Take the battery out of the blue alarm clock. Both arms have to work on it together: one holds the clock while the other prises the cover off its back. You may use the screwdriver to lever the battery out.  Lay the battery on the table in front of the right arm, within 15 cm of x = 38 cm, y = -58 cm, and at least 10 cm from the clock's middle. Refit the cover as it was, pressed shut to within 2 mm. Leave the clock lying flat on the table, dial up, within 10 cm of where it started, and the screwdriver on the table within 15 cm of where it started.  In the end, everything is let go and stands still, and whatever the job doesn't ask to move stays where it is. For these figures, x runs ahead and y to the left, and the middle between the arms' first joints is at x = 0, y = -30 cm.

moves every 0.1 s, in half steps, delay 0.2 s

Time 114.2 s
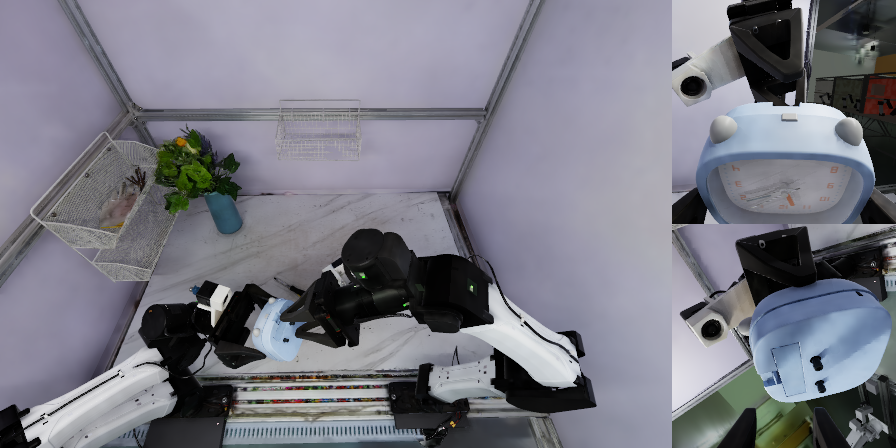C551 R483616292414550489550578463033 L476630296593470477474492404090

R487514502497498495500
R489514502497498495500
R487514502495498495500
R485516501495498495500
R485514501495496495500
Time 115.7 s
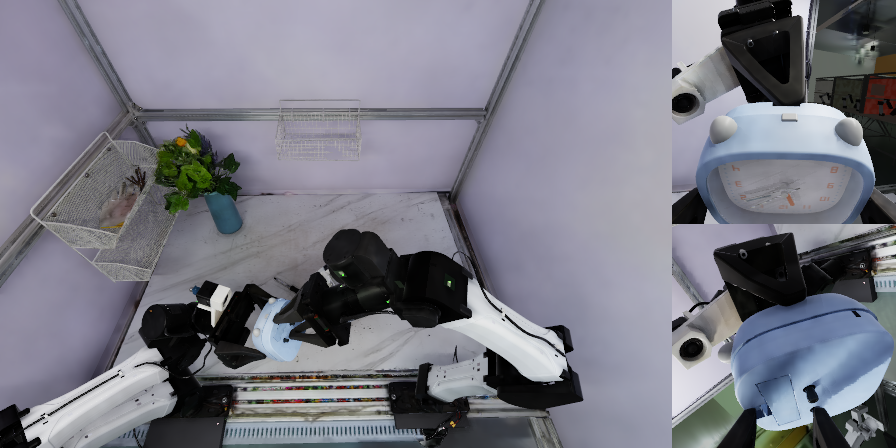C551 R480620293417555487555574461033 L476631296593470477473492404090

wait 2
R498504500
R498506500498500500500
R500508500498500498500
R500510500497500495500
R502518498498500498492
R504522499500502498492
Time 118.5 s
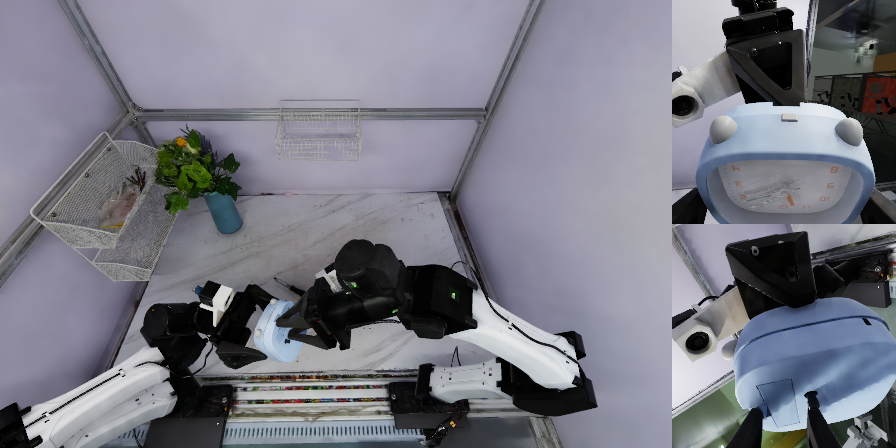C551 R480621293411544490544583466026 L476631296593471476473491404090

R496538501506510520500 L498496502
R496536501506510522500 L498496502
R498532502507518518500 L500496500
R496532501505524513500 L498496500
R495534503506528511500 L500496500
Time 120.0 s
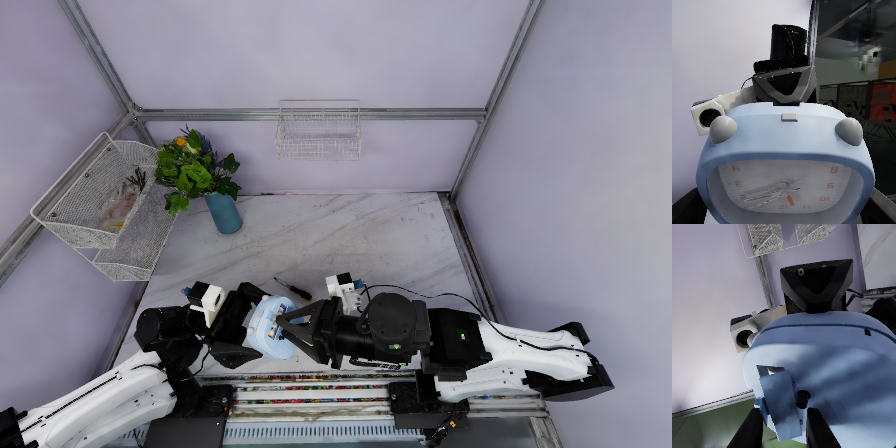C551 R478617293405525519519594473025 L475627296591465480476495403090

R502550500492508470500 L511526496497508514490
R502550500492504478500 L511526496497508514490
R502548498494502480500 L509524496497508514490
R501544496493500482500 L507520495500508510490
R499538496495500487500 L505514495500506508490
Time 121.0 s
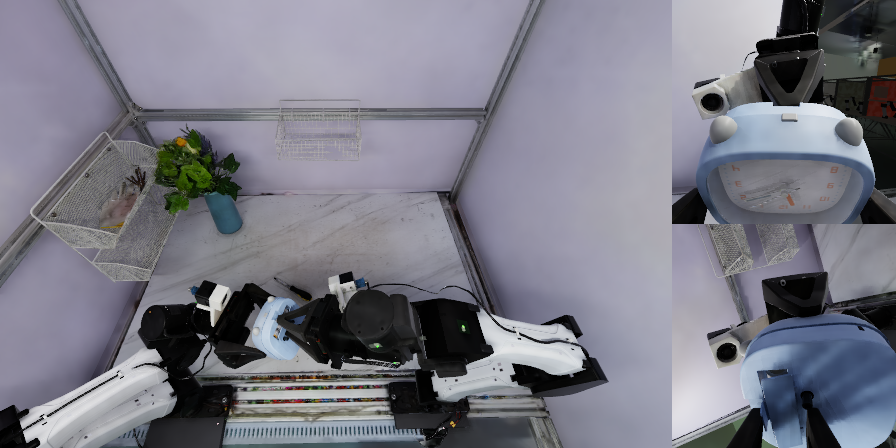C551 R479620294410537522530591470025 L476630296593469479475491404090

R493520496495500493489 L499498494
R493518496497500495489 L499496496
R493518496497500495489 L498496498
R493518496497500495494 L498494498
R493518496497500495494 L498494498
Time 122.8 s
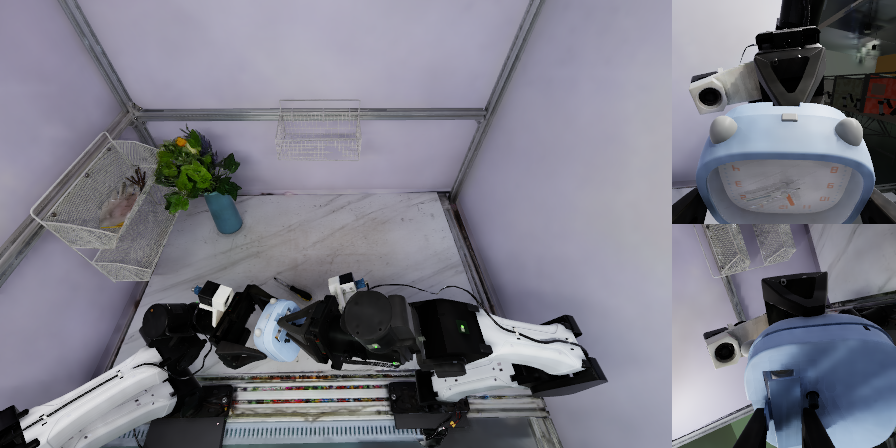C551 R479621294410538521531591471020 L476631296593471477474490404090

R510488500520490492500
R518484500513494495500
R525482499509498498500 L501506504
R529484498 L501506504
R529484498 L502506502
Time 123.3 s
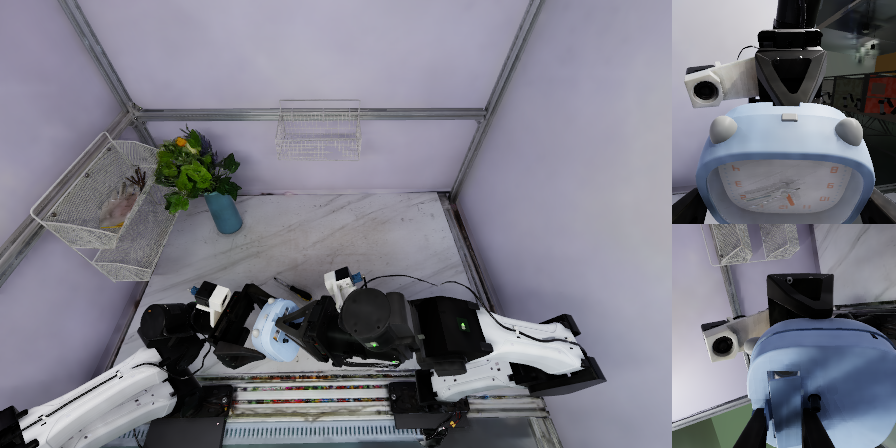C551 R479620293410540520536591482020 L476630296593470477474493404090

R533482497 L500504500
R538478495 L500504500
R542474494 L500504502
R542474494 L500504502
R533472499 L500506502
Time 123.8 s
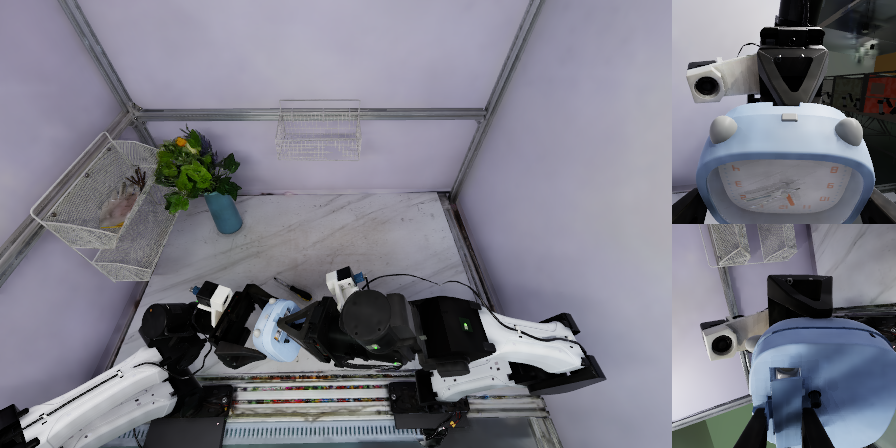C551 R481620292411542520539591483019 L476630296593470477473492404090

R526468503500502508500 L500506500
R523460507502502513500 L500508498
R521458506501504515500 L500508498
R519456508501504515500 L500508498
R519460508502504513500 L500508498
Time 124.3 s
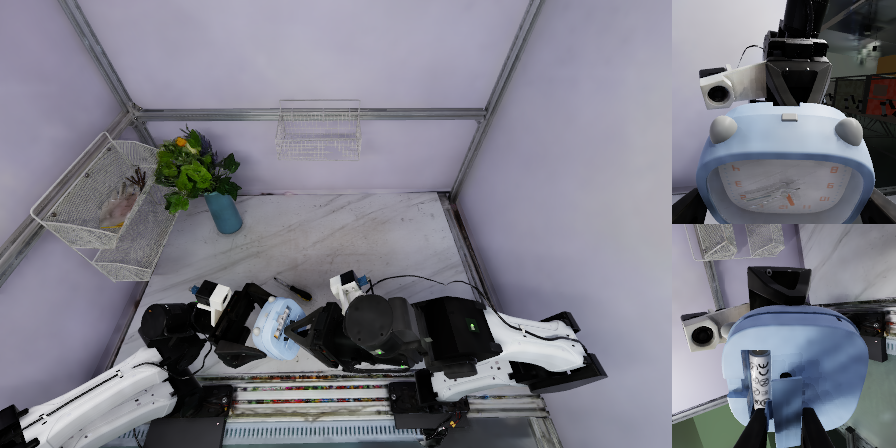C551 R483622291413545518543589483019 L476630296593469478474492404090

R513472509502504509500 L500508498
R505490507 L500508498
R499502506 L500508498
R495504503 L502508498
R496504501 L502506498
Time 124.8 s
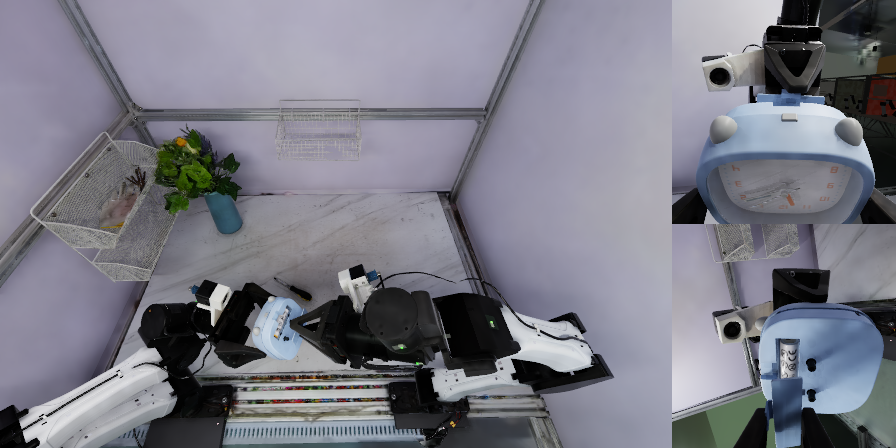C551 R486616292410540520537592483019 L476630296593470478474492404090

R496504501 L502506498
R496504499 L502504498
R498502500 L502504500
hold
hold
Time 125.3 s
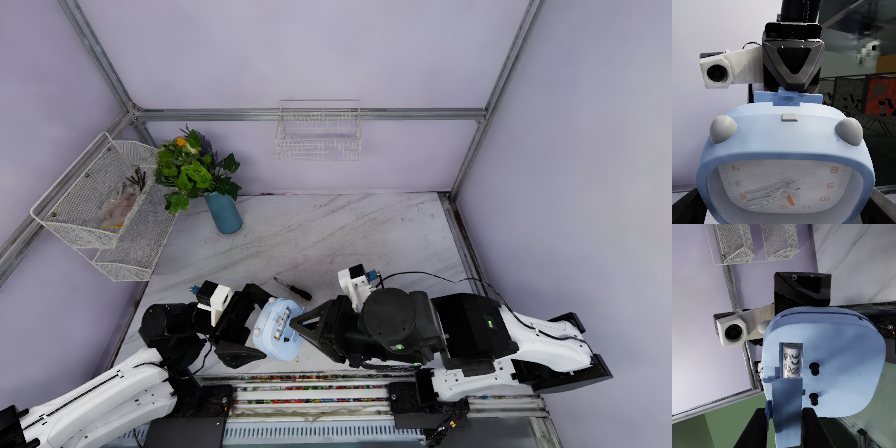C551 R485617292411540521537591484019 L476630296593470477474492404090

hold
R519518516500496490500
R538534534502492478500
R551544541504490470500
R555556530503482466500
R551562519501476465500
R546564516499474467500
R534574515497474467500
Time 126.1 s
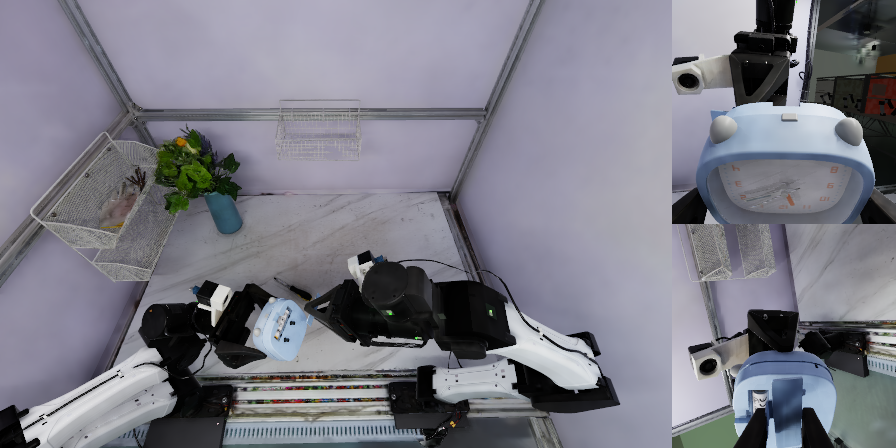C551 R492624303419553523551585485019 L476630296593470478474491404090

R522584515497472467500
R511594518495472464500
R505574507495476474500
R504568509494478478500
R505568515496480479500
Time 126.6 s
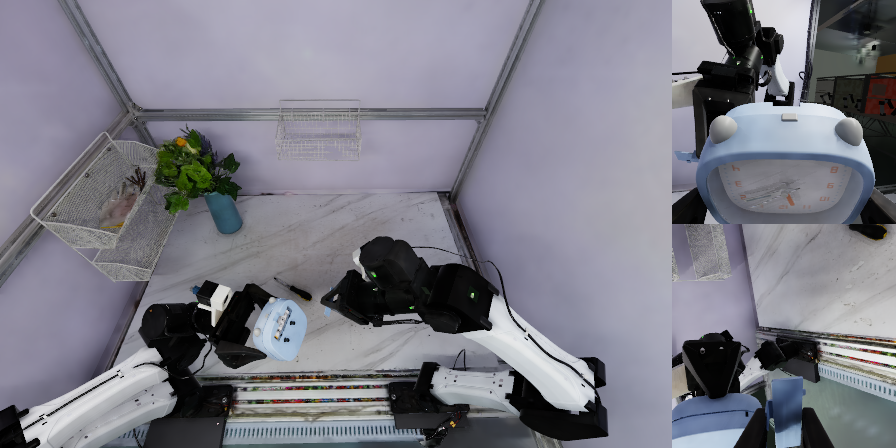C551 R497638311430569516569572490019 L476630296593470478474491404090

R507582528495482476500
R503568517494484480500
R505568515493482482500
R507566518495482483500
R508580528496482479500
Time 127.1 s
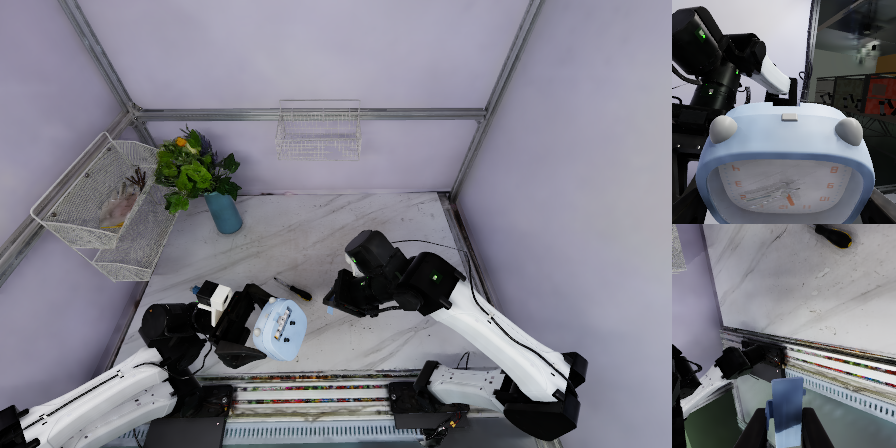C551 R498650317438578510578563495019 L476630296593470478474491404090

R505564517495486483500
R507564518497484485500
R508566520497484485500
R512580529496484481500
R506564520495486485500
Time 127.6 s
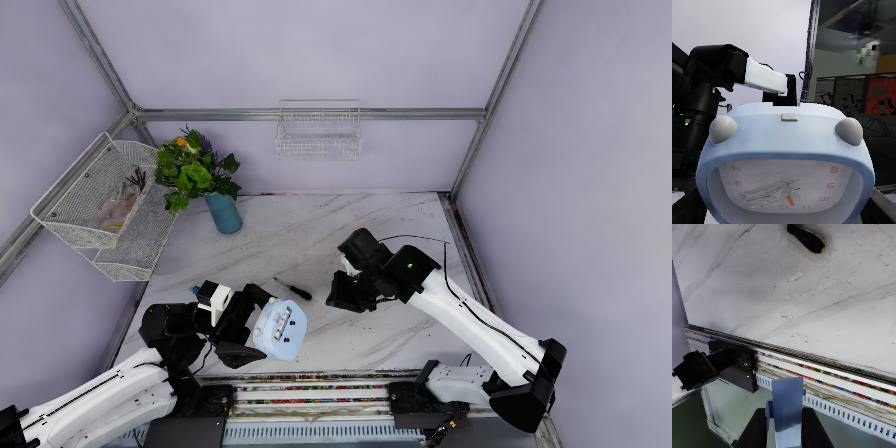C551 R500663323448585505586552501019 L476630296593470478474491404090

R508564520497486485500
R511566525499484484500
R518582532498484479500
R516566524497488483500
R518566524498488481500
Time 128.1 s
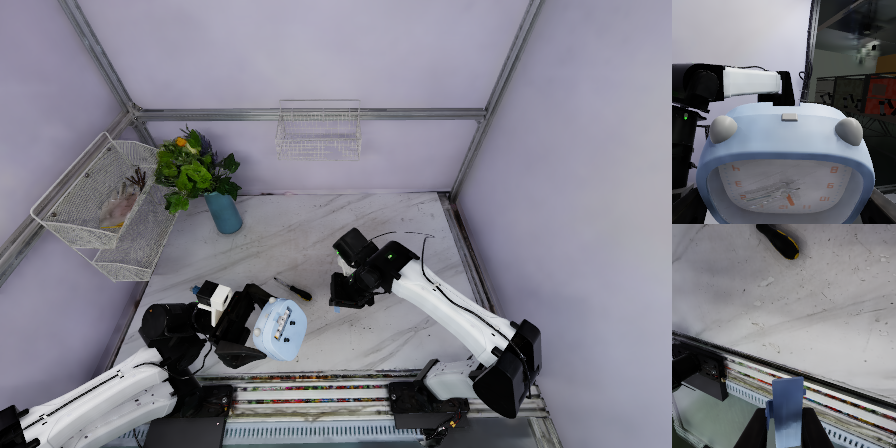C551 R502676328459591499591541508019 L476630296593470478474491404090

R519566526500486482500
R522582533499486475500
R522568523498490479500
R522566523498490481500
R525568526498488481500
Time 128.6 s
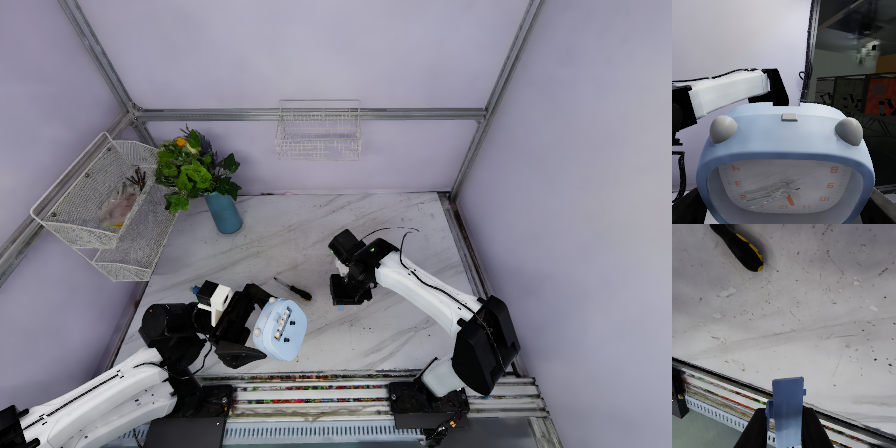C551 R504690335471596496594529515019 L476630296593470478474491404090

R530582531497488477500
R527570520496490481500
R527568516496490481500
R527568516495490483500
R529576516493490482500
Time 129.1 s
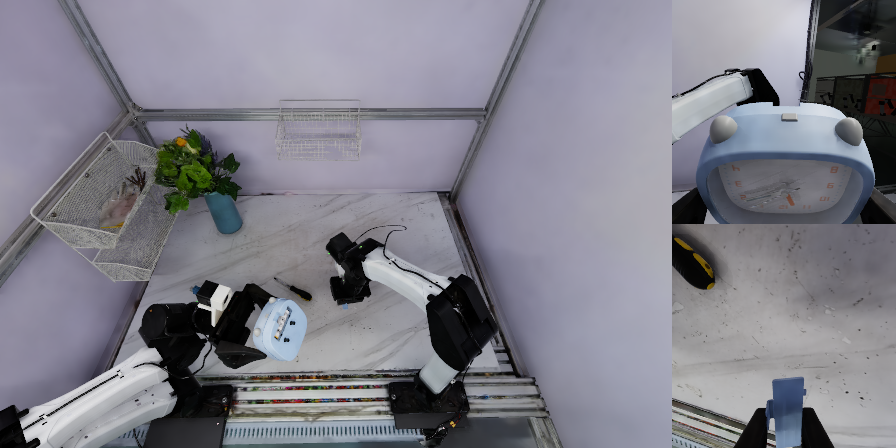C551 R507701340482598495596519522019 L476630296593470478474491404090

R527576506493492484500
R521564498496496491500
R514552493497498495500
R509538494
R509534494495502497500
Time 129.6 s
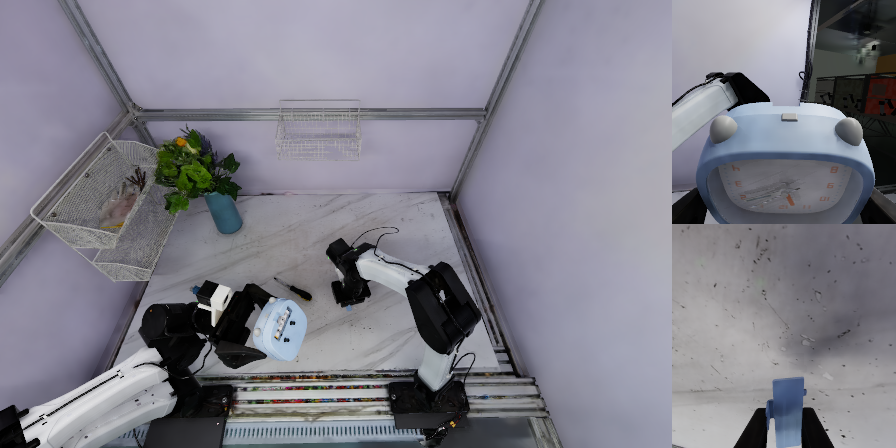C551 R510713343489599494595512527019 L476630296593470478474491404090

R510532492495502497500
R513534486493502496500
R513534484493502496500
R513526484491502496500
R513526486491504496500
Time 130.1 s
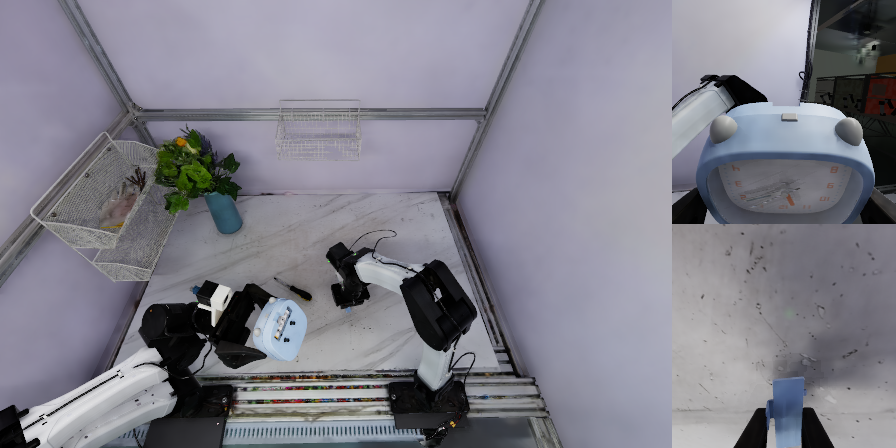C551 R510718344488599495595513528019 L476630296593470478474491404090

R513526486493504496500
R513528484491504496500
R516524483491504496500
R515518485491504494500
R516514483491504496500
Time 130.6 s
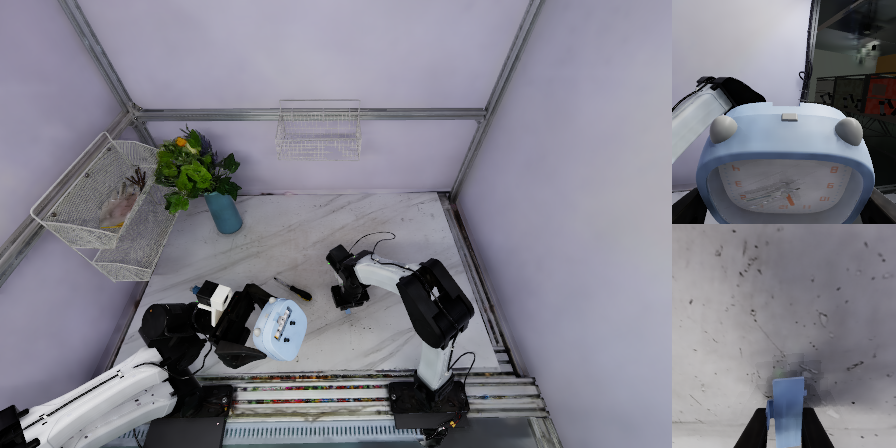C551 R509720344488599496595513528019 L476630296593470478474491404090

R516514483491504496500
R514514482491504496500
R514514482491504494500
R511512484491502496500
R509508487493502496500
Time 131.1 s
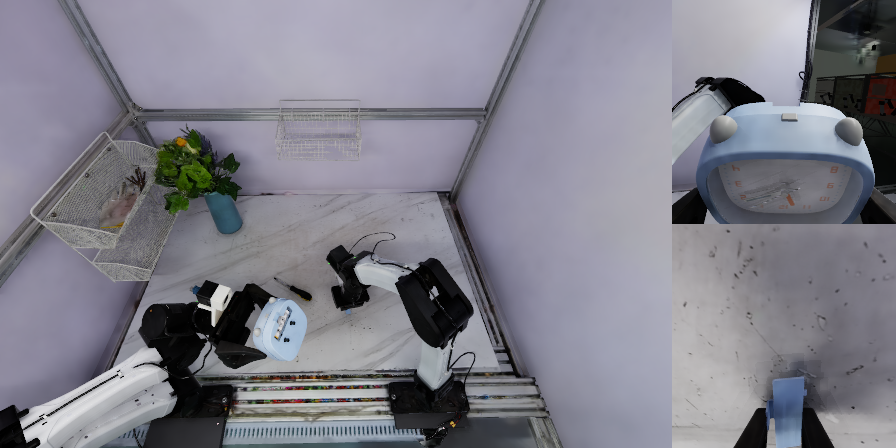C551 R510721344489599495595512528019 L476630296593470478474491404090

R506504491
R504500493
R503500495
R503500496
hold
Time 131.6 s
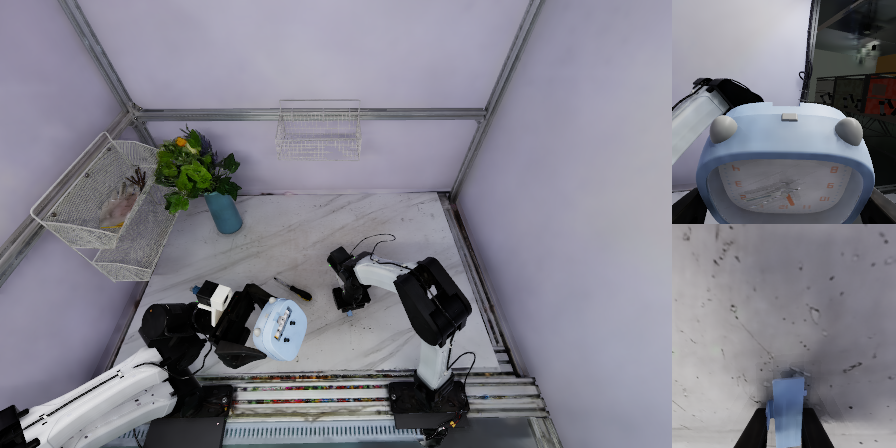C551 R511722343490599493596511527019 L476630296593470478474491404090

hold
hold
R498500500500500500517
R498500500500500500517
R500500500500500500511
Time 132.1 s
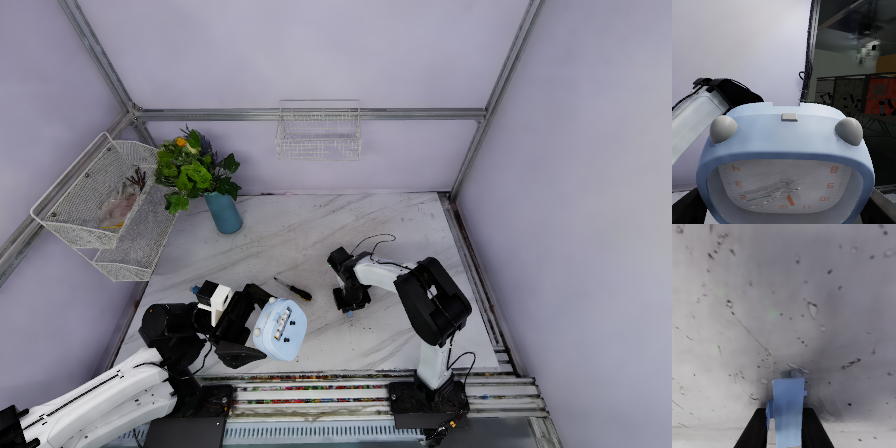C551 R511722343489599492595512527025 L476630296593470478474491404090

R506502501
R506502501
R506502501
R504474501
R504446501
R483432511511490504509
R454422525523478515509
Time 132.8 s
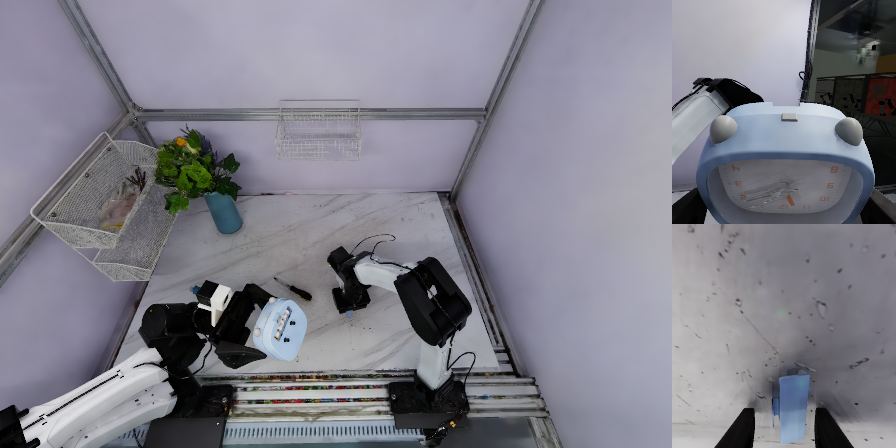C551 R512721342491599490596511527035 L476630296593470478474491404090

R429430537534468523505
R414442540539460526500
R406450542541456529500
R400450549545454532500
R395446552548454534500
